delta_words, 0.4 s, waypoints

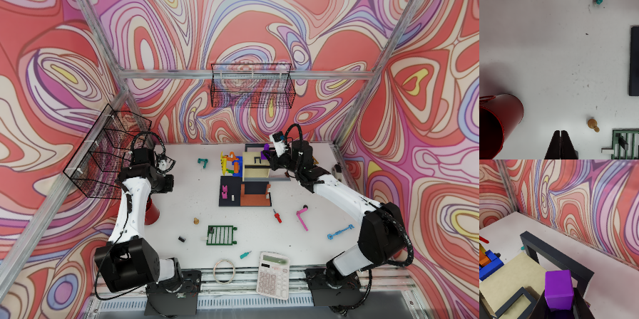R 120 620 560, -61 31 73, 78 4 63, 18. L -291 690 426, 4 92 40, 100 -5 2, 0. Camera 890, 1 77 64, 100 -1 0

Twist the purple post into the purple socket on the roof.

R left 3 down 2 away 10 tipaway 2 cw 18 tipleft 1 close 18 L right 0 tipaway 0
